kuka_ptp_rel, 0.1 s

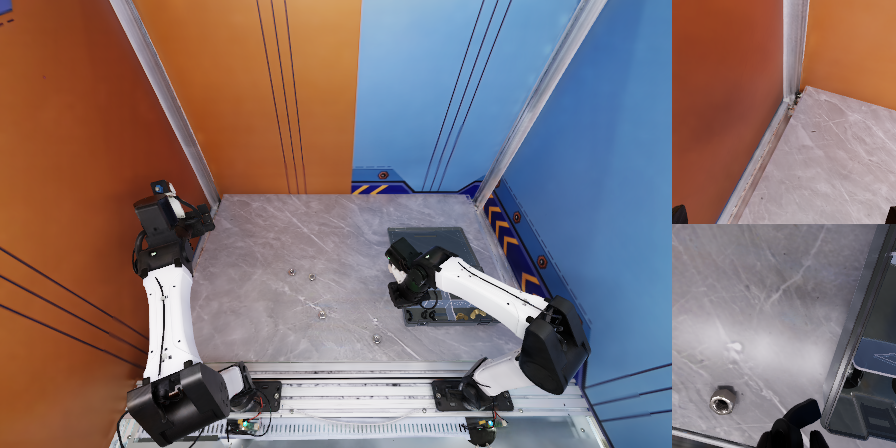R joints 36 86 65 -60 -3 24, 221 -130 110, 8 11 -99, 22 -97 -9, 21. L joints 23 70 72 -27 1 1, 359 455 338, 84 34 -43, 38 -93 -1, 95. Camera -123 56 875, 65 0 -76, 0 -100 0

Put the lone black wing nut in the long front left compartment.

R: PTP_REL {A1 -1.91, A2 -0.71, A3 -0.52, A4 -0.88, A5 -0.06, A6 -1.41}
R: GRIP(0.0)
